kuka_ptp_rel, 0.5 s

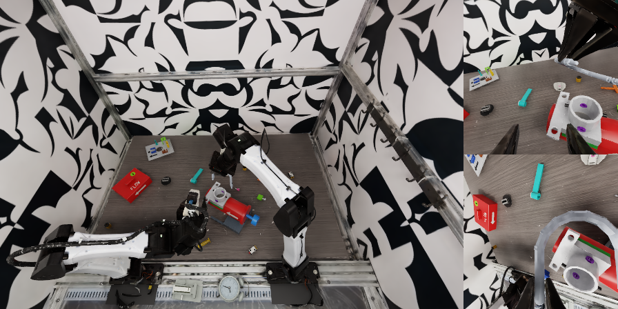R joints 36 107 115 -73 -18 52, 318 -5 246, 13 48 -87, -17 -85 -50, 9. L joints -78 69 43 -5 -67 -24, 211 54 224, 97 -11 -23, -14 -98 -12, 46. Camera -133 -87 921, 62 1 -78, 0 -100 -2

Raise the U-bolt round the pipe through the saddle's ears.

R: PTP_REL {A1 -3.76, A2 -11.72, A3 -9.60, A4 0.55, A5 2.55, A6 31.31}
R: GRIP(0.0)
L: PTP_REL {A1 -3.80, A2 15.16, A3 -2.67, A4 45.36, A5 -4.67, A6 15.74}
L: GRIP(45.9)
